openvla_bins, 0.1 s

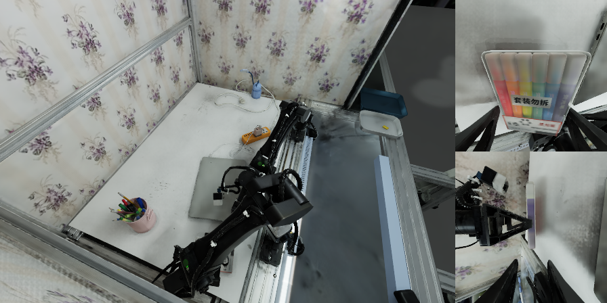R 24 265 687, -39 91 -14, 8 18 98, 45. L -44 347 655, 8 34 94, 12 -94 33, 94. Camera 770, 0 -64 -77

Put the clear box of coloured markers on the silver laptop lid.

127 128 127 127 127 129 120 128 128 128 128 128 128 254
